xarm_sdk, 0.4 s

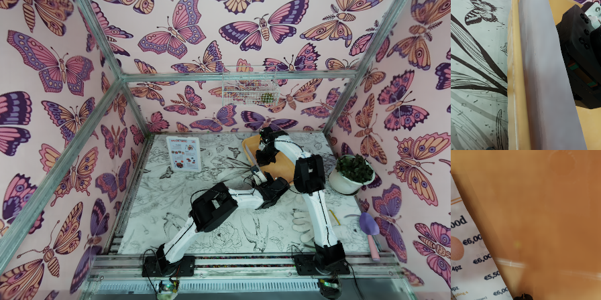R 484 -121 17, 4 23 -97, 0 -97 -23, 0. L 380 -105 69, 91 2 -42, 24 -86 46, 51. Camera -118 68 880, 64 1 -77, -1 -100 -1
right.set_servo_cartesian([483.8, -121.2, 16.6, -166.5, -2.3, -0.3])
right.set_gripper_position(0)
left.set_servo_cartesian([380.3, -104.8, 68.6, 132.7, -51.5, 55.7])
left.set_gripper_position(473)

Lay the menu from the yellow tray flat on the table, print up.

right.set_servo_cartesian([482.3, -122.3, 17.7, -166.9, -1.9, -0.2])
left.set_servo_cartesian([382.4, -97.2, 98.3, 129.7, -51.7, 59.5])
left.set_gripper_position(428)
